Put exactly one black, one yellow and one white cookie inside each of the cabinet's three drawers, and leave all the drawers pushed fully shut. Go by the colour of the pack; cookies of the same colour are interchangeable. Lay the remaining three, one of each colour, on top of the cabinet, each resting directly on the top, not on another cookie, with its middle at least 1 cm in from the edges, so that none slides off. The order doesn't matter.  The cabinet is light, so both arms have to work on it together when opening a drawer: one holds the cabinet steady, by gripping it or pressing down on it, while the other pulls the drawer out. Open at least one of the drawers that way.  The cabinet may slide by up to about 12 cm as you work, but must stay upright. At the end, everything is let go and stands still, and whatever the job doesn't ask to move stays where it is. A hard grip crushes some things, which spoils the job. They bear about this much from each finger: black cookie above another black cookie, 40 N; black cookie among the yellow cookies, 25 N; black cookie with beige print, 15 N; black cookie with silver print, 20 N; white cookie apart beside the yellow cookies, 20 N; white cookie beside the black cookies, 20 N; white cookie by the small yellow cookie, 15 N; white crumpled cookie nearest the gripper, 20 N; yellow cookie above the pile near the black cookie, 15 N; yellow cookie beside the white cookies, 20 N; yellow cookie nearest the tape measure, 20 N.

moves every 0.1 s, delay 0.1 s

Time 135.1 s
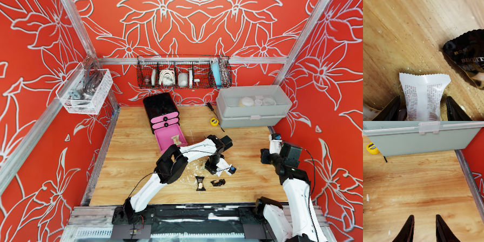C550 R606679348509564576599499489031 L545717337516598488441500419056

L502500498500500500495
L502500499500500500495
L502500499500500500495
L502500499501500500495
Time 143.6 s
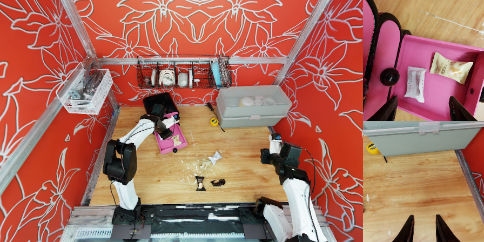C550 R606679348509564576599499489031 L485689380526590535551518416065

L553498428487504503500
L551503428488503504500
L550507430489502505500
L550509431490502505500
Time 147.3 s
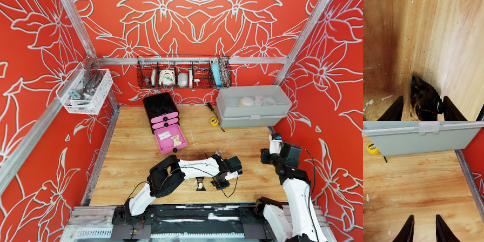C550 R606679348509564576599499489031 L549715318520598504523499403047

L500506499499500500495
L500505499499500500495
L500504499499501501495
L500502499500500501495
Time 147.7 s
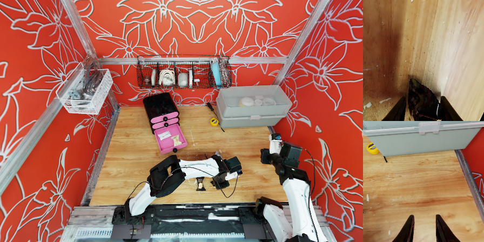C550 R606679348509564576599499489031 L549717318520598504523499403040

L500500499500500500495
L501498499500500500495
L501498499500500500495
L501498499500500500495
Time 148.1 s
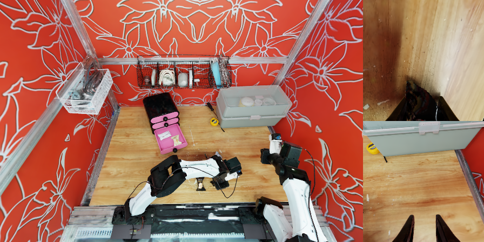C550 R606679348509564576599499489031 L549717317520598504523499403035

L501498500500500500495
L501498499500500500495
L499487499500500500509
L498477499
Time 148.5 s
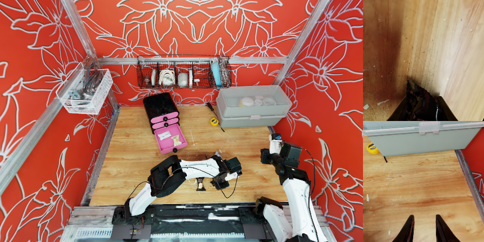C550 R606679348509564576599499489031 L549717317519598504523499403034

L500466500
L502457501
L502463501
L499473500
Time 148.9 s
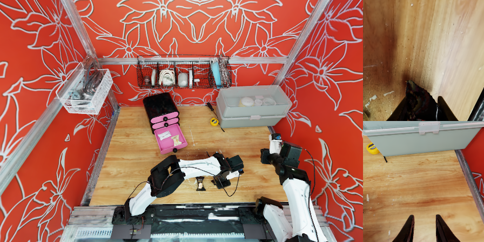C550 R606679348509564576599499489031 L550710317519598504523499403035

L496482499
L498483500
L500483501501500496500
L502483501501500496500
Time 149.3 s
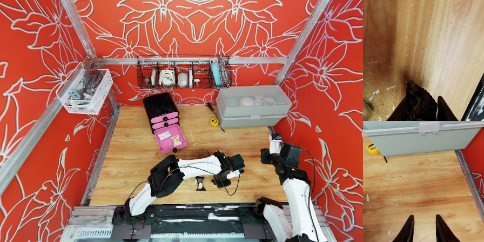C550 R606679348509564576599499489031 L549708317518598503523499403035

L502487501501500496500
L501495501
hold
L500504501
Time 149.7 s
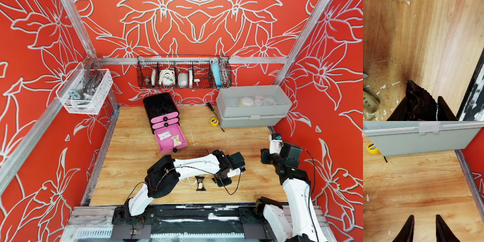C550 R606679348509564576599499489031 L549705317521598504523499403035

L500504501
L500504501
L500504501
L500504500
L499504500
L499504500
